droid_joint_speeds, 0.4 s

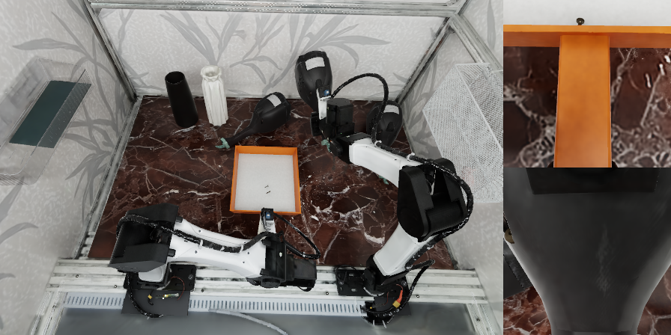R joints 19 100 64 9 13 -5, 498 -175 173, 89 7 -44, 16 -97 18, 44. L joints -92 100 66 -58 -38 -93, 91 7 83, 61 1 -79, 1 -100 -1, 28. Camera -128 41 832, 53 1 -85, 3 -100 0

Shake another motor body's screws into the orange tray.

[0.07, -0.05, -0.17, 0.07, -0.26, -0.44, 1.00, 0.00, 0.00, 0.00, 0.00, 0.00, 0.00, 1.00]
